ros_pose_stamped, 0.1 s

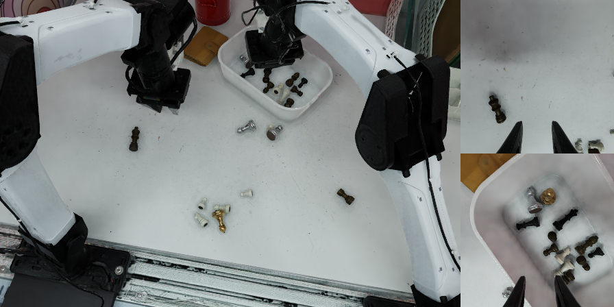R 441 26 99, 26 17 -95, 38 -92 -6, 30. L 305 198 92, 8 -3 -100, -2 -100 3, 32. Camera -121 3 717, 48 8 -87, 17 -98 1
right_pose: {position: {x: 0.4413, y: 0.0261, z: 0.0992}, orientation: {x: -0.970, y: -0.188, z: -0.146, w: 0.057}}
right_gripper: {position: 0.0299}
left_pose: {position: {x: 0.3051, y: 0.1978, z: 0.0925}, orientation: {x: 0.999, y: -0.007, z: 0.040, w: 0.017}}
left_gripper: {position: 0.0322}

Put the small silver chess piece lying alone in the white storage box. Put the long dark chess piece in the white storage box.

right_pose: {position: {x: 0.4037, y: 0.0222, z: 0.1296}, orientation: {x: -0.945, y: -0.290, z: -0.145, w: 0.035}}
left_pose: {position: {x: 0.2931, y: 0.2092, z: 0.0862}, orientation: {x: 0.999, y: 0.010, z: 0.028, w: 0.020}}
left_gripper: {position: 0.0335}
